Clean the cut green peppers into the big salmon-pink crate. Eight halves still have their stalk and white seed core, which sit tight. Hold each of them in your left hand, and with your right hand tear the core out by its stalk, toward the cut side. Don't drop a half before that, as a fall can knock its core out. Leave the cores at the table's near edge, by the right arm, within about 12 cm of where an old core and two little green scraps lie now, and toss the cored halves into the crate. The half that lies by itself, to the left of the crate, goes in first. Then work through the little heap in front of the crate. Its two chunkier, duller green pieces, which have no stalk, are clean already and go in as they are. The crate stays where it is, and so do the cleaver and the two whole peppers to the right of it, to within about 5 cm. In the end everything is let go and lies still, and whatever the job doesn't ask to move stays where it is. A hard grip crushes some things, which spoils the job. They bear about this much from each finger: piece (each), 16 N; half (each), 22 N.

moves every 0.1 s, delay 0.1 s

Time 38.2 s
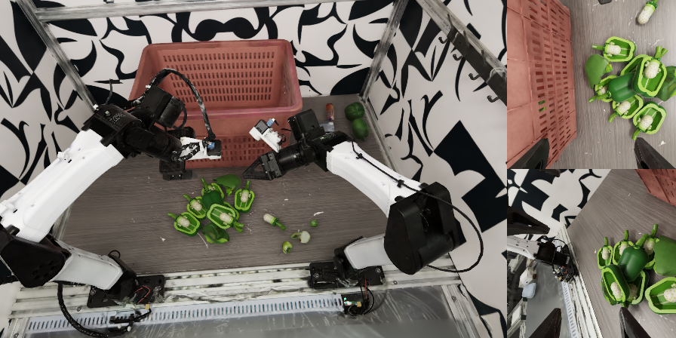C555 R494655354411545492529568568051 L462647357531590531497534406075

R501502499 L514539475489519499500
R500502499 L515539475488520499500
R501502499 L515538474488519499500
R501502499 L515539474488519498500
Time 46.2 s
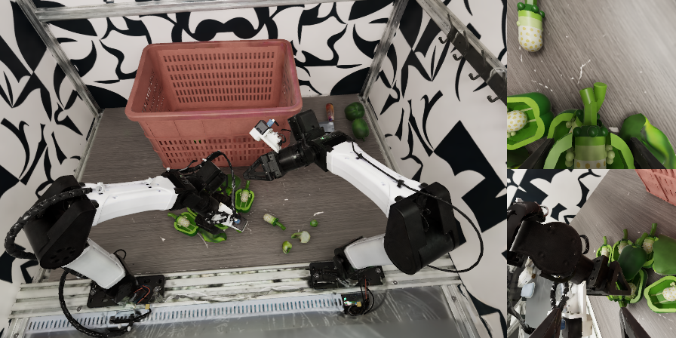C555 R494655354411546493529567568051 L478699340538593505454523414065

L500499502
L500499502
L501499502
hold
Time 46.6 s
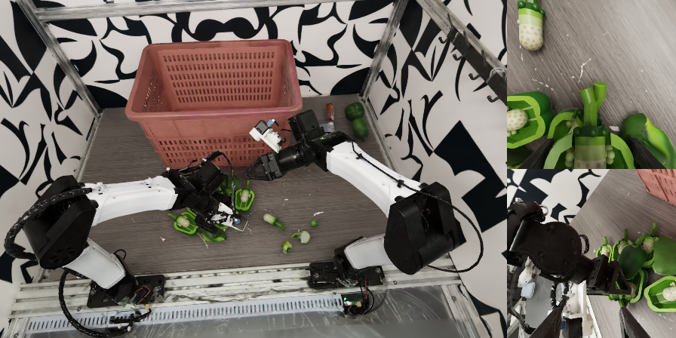C555 R494655354411546493529567568051 L478699341537593505454523414065

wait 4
L500489501
L499479500
L497465501
L498453502
L501457500499501497500
L499463500501499491500
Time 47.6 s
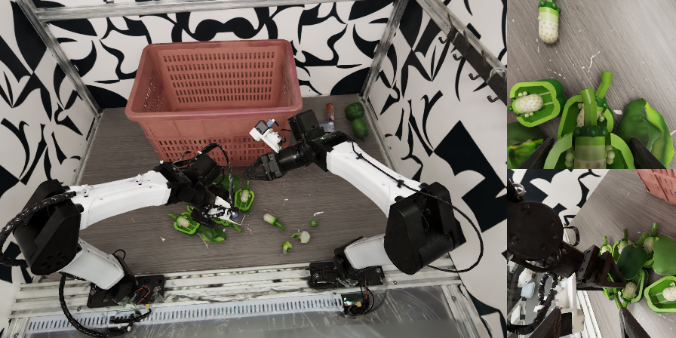C555 R494655354411546493529567568051 L476691343537593508457525413065

L496470499501498487500
R497501500 L495470502502497482500
R493502501 L498469504503497478500
R487503501 L502469507503497475500
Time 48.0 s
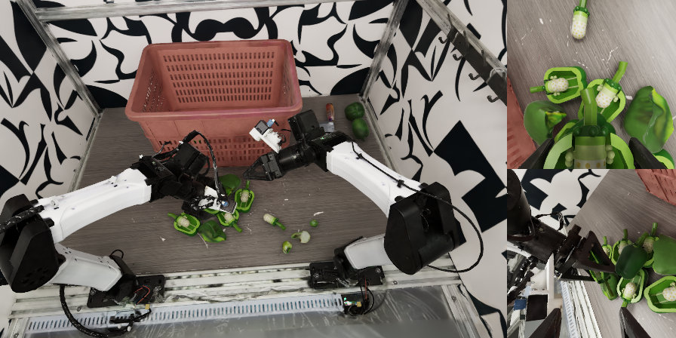C555 R494655354411546493529567568051 L471680347546587518467535412065

R483505501 L505469509503498474500
R486506503 L510475506502500479500
R486507505 L512475506502501479500
R487507506 L512476505502502479500
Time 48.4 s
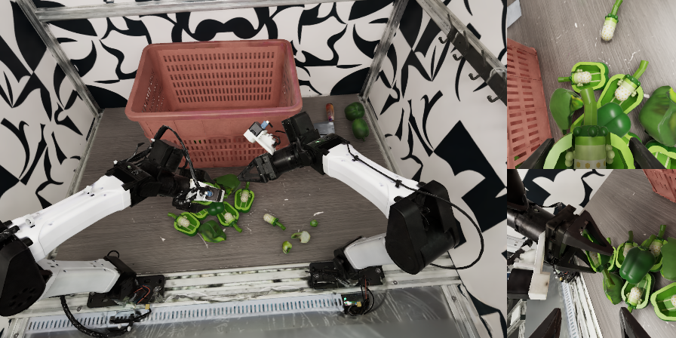C555 R490655353411545492528567569051 L468674350557578525479543412065

R486507505 L509476506502501479500
R487507505 L509476505503502480500
R489506506 L512476503503503482500
R490506505 L512478501503504484500
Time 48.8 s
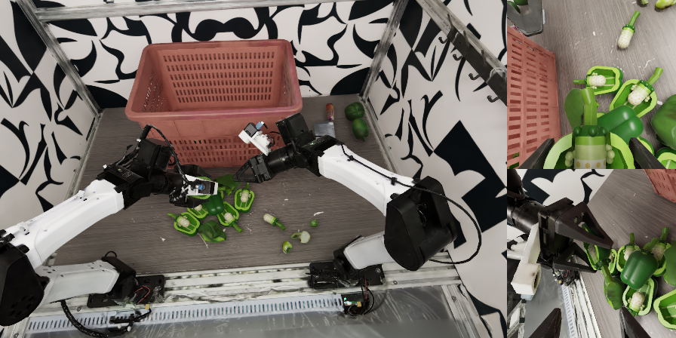C555 R487656353411545492528567568051 L466671354565570530489548413065

R491506505 L511479501503504485500
R491506504 L510480501503504485500
R491506504 L510481501502504486500
R492506504 L511482500502505487500
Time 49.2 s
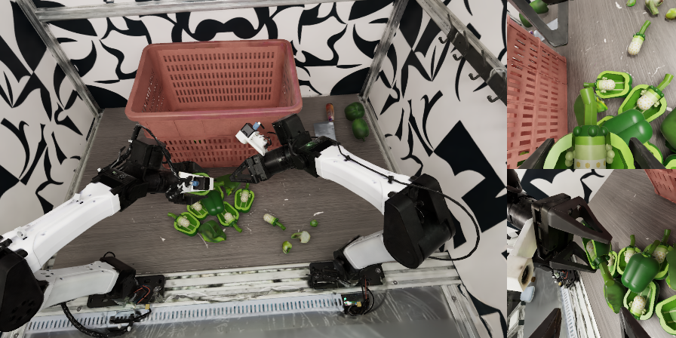C555 R485657353411545492528567568051 L466669355569564533495550414065

R494505504 L512483498502505489500
R496504504 L512485496502506490500
R497504504 L512487495501506492500
R497504504 L511488495501506492500
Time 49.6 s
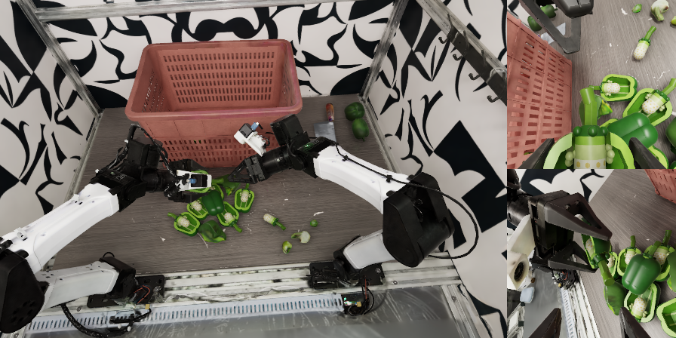C555 R484657353411545492528567568051 L466667356572561534497551414065

R497504504 L511488496501505493500
R497504503 L511488496501505493500
R498502502 L510490496501505494500
L508492496501504496500
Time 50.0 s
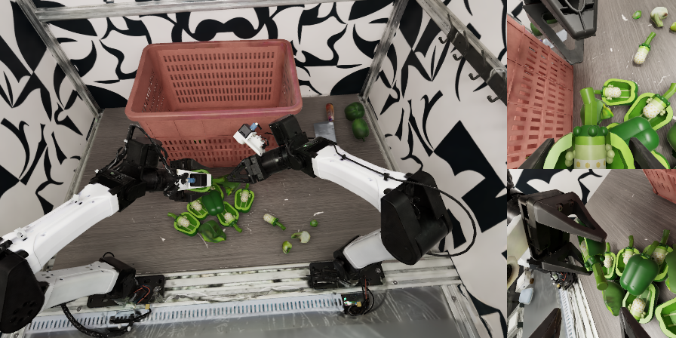C555 R483658354411546493529567568051 L467665356575557533498552415065

L505495497501503497500
L502498498
L501499499
hold
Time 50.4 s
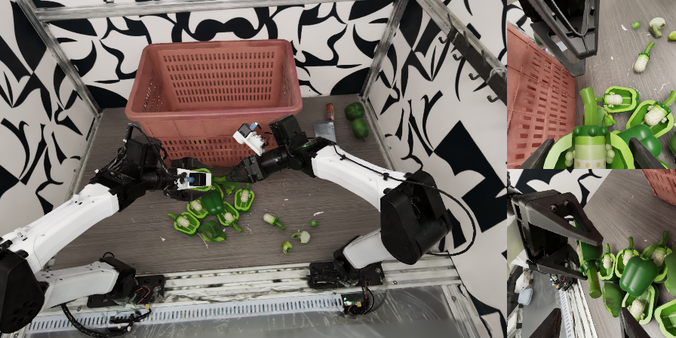C555 R483658354411546493529567568051 L468664356577555532497553415065

L499502500
L499502500
L499502500
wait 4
R493506498500499506500
R487511497501497511500
R482512496501497510500
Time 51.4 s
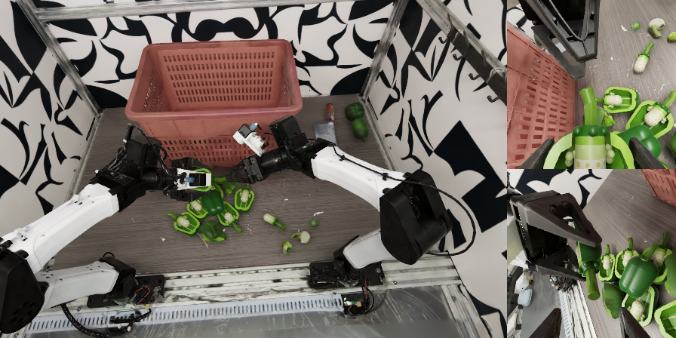C555 R483661354410544493528568568051 L468664356577555532497553415065

R479503498502496509500
R479492500504497508500
R482490501504498506500
R486493500503499504500
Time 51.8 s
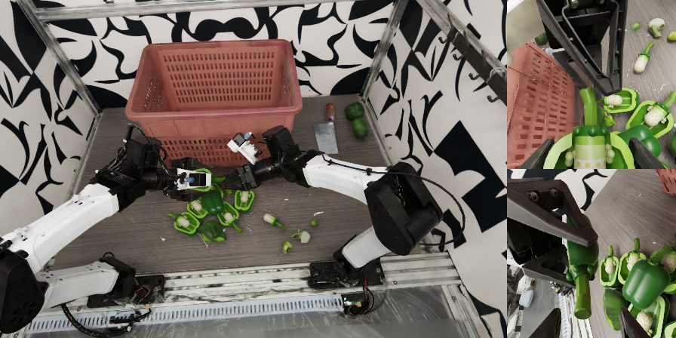C555 R478665353409540491523569568051 L468664356577555532497553415065

R491495501502500503500
R492496503502501502500
R491498503
R490500502
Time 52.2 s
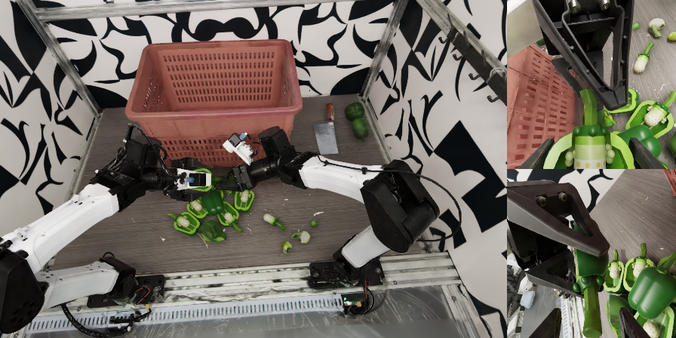C555 R474664352408538490521569569051 L468664356577555532497553415065

R490500502
R493498504
R495496504
R497495504
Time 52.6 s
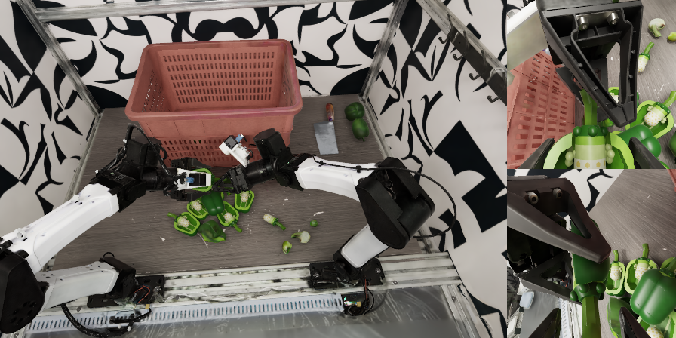C555 R472666351408539490522570568051 L468664356577555532497553415065

R497495504
R498495503
R498495503
R498495503
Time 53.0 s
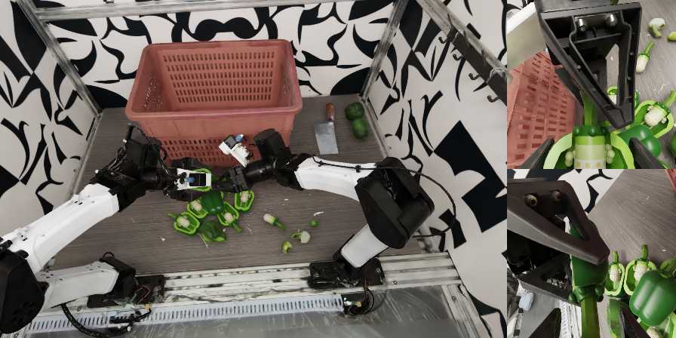C555 R472665352408538490522569569051 L468664356577555532497553415065

R498496502
R499496502
R499496501
R499497501
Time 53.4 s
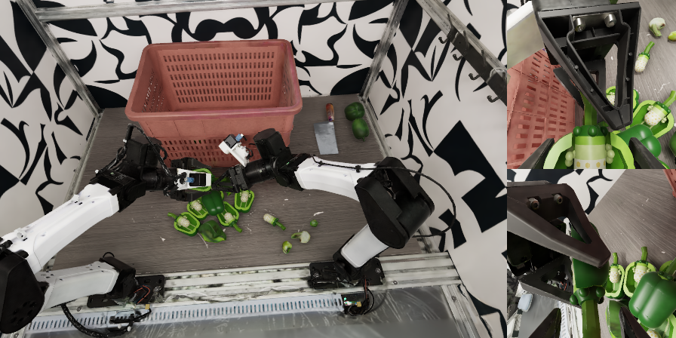C555 R472665352408538491522569569051 L468664356577555532497553415065

R499497501
R499497501
R499497501
R499498500
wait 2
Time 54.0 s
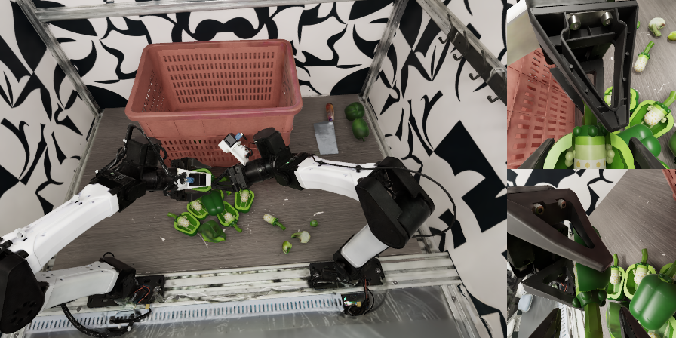C555 R472664352408538491521569569051 L468664356577555532497553415065

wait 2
R501500500500500500460
R501500500500500500460
R501500500500500500467
R501500500500500500487
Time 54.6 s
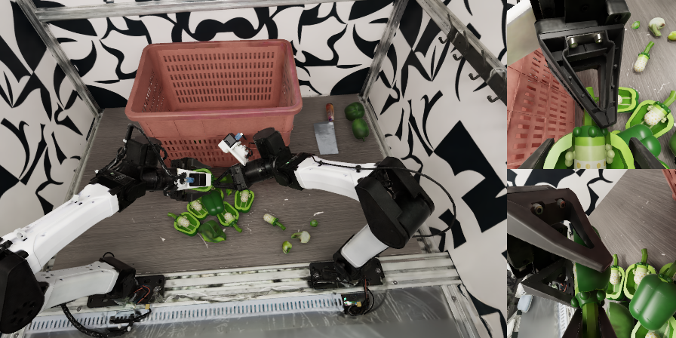C555 R472664352408538491521569569012 L468664356577555532497553415065

R501500500500500500490
R501500500500500500490
R500500500500500500490
R501498498493496504490
R501496496486493507490
R501494493480488510490
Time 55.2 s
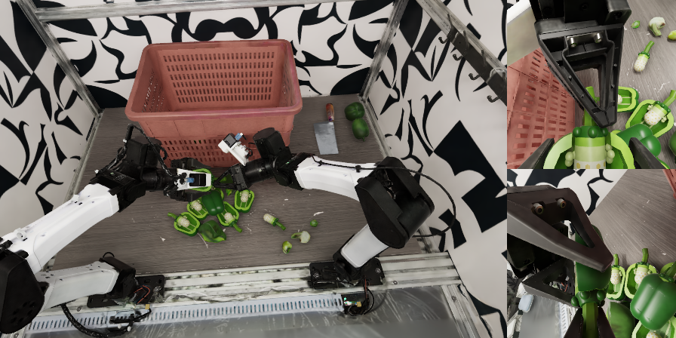C555 R472664352407536489520571567011 L468664356577555532497553415065

R501492490477486512490
R501489489475484512490
R502487487473482512490 L501498500
R502484486473481512490 L502497500
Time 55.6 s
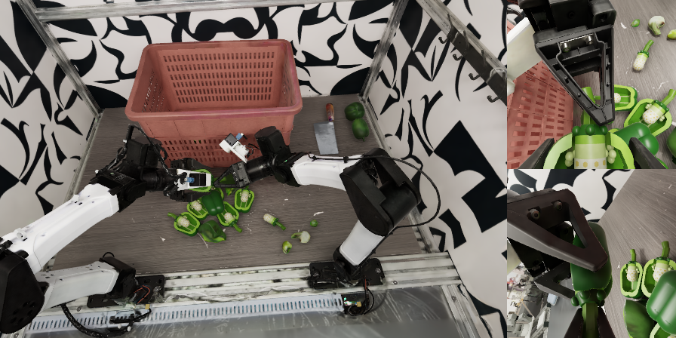C555 R471665352406526476509584554011 L468665356576556532498552414065

R502483485474479512490 L502497500
R502484487483483510490 L502497500
R504487489491488507490 L501498500
R506490490496492504490
